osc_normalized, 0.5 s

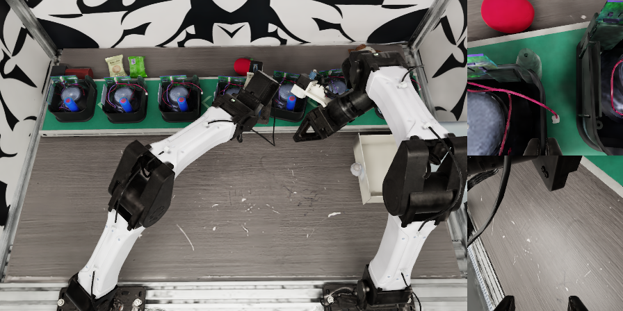R 357 -167 154, -16 69 -71, 55 -53 -64, 37. L 493 -58 74, 63 -12 -77, -19 -98 -1, 3. Camera -17 -20 881, 41 2 -91, -1 -100 -2

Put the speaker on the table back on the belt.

[0.000, 0.000, 0.000, 0.000, 0.000, 0.000, 0.15, 0.001, 0.001, -0.017, 0.000, -0.007, -0.001, 1.00]
